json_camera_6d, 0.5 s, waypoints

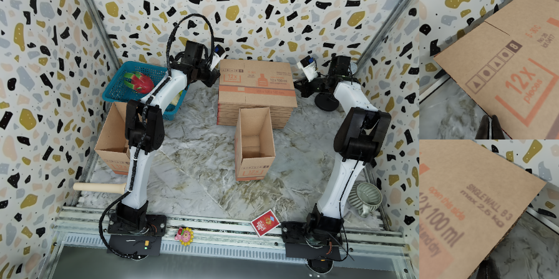R 365 -236 966, -53 -23 81, 77 -54 35, 0. L 32 -269 944, 60 -14 78, 64 67 -37, 0. Camera 859, 1 -52 -86
{"right": {"position": [0.365, -0.236, 0.966], "rotation": [-0.355, -0.812, -0.463, 0.769, -0.535, 0.350], "gripper": 0.000}, "left": {"position": [0.032, -0.269, 0.944], "rotation": [0.471, -0.729, -0.497, 0.643, 0.670, -0.372], "gripper": 0.000}}

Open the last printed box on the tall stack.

{"right": {"position": [0.365, -0.236, 0.967], "rotation": [-0.357, -0.813, -0.460, 0.771, -0.534, 0.346], "gripper": 0.000}, "left": {"position": [0.028, -0.269, 0.948], "rotation": [0.474, -0.736, -0.483, 0.660, 0.660, -0.358], "gripper": 0.000}}
